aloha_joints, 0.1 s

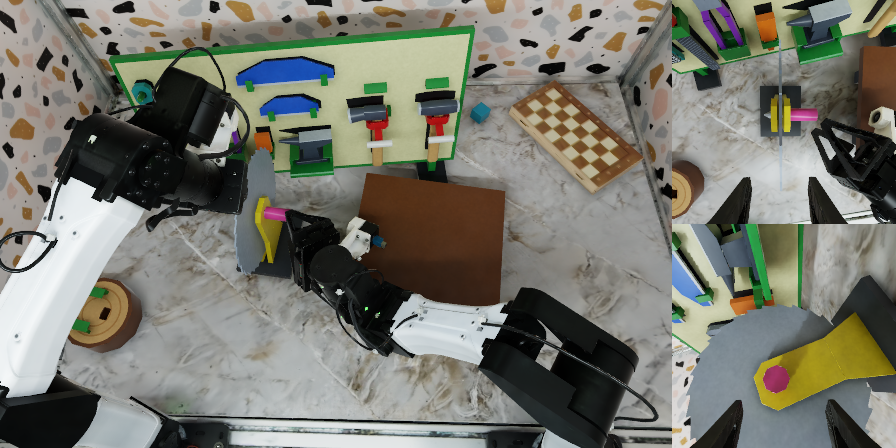R joints 57 108 54 37 19 112, 324 101 144, 76 58 -28, -38 6 -92, 62. L joints -25 92 106 -81 -5 -15, 320 174 281, 39 -8 -92, -15 -99 2, 40. Camera -13 -21 860, 44 7 -90, 3 -100 -6
[-0.438, 1.612, 1.843, -1.413, -0.095, -0.270, 0.43, 1.000, 1.887, 0.937, 0.650, 0.337, 1.956, 0.67]

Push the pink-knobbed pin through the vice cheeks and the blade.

[-0.450, 1.621, 1.858, -1.481, -0.104, -0.290, 0.44, 1.031, 1.791, 0.877, 0.632, 0.362, 1.963, 0.67]
